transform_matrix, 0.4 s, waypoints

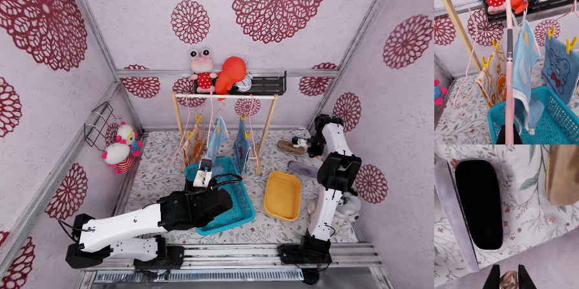R 443 -448 127, 5 -14 -99, 88 -46 11, 18. L 207 114 347, 96 0 -27, -6 -98 -21, 3. Camera -129 63 896, 64 0 -76, -1 -100 0
right matrix: 0.466 0.883 0.048 0.443 0.879 -0.456 -0.138 -0.448 -0.100 0.107 -0.989 0.127; gripper: 0.018
left matrix: 0.267 -0.061 0.962 0.207 -0.214 -0.977 -0.003 0.114 0.940 -0.205 -0.274 0.347; gripper: 0.003

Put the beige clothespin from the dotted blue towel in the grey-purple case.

right matrix: 0.446 0.892 -0.071 0.436 0.885 -0.451 -0.116 -0.458 -0.136 -0.011 -0.991 0.096; gripper: 0.012
left matrix: 0.270 -0.065 0.961 0.207 -0.205 -0.979 -0.008 0.114 0.941 -0.195 -0.278 0.347; gripper: 0.000
